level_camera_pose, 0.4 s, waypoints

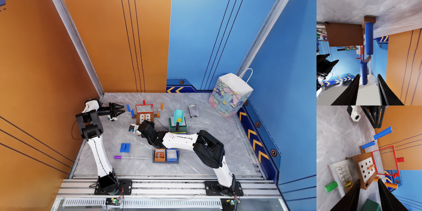R -91 750 472, -33 46 83, 24 -81 54, 37. L -259 746 595, 93 21 31, -31 -3 95, 38. Camera 879, 0 76 64, 100 0 0
R477688368467546583524419554037 L435686399593521531469497595038

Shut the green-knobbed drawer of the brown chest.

R478693360487554583580455541038 L433686395593522529470500595038
